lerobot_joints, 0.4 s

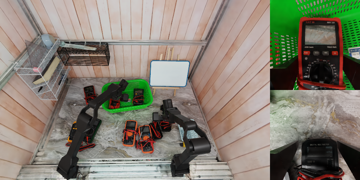R joints 6 92 44 -18 3 6, 335 -279 18, 41 -1 -91, -2 -100 0, 85. L joints -31 142 125 -59 -23 -27, 491 91 45, 39 24 -89, 4 -97 -24, 71. Camera -116 -59 907, 63 -1 -78, -1 -100 0
{"right_j1.pos": 5.7, "right_j2.pos": 92.2, "right_j3.pos": 44.4, "right_j4.pos": -18.2, "right_j5.pos": 2.9, "right_j6.pos": 6.2, "right_grip.pos": 99, "left_j1.pos": -30.8, "left_j2.pos": 141.8, "left_j3.pos": 124.6, "left_j4.pos": -59.4, "left_j5.pos": -23.5, "left_j6.pos": -27.4, "left_grip.pos": 82}

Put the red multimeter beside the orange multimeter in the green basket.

{"right_j1.pos": 5.7, "right_j2.pos": 92.6, "right_j3.pos": 45.0, "right_j4.pos": -18.9, "right_j5.pos": 2.8, "right_j6.pos": 6.2, "right_grip.pos": 52, "left_j1.pos": -30.8, "left_j2.pos": 141.8, "left_j3.pos": 124.4, "left_j4.pos": -59.2, "left_j5.pos": -23.5, "left_j6.pos": -27.4, "left_grip.pos": 100}
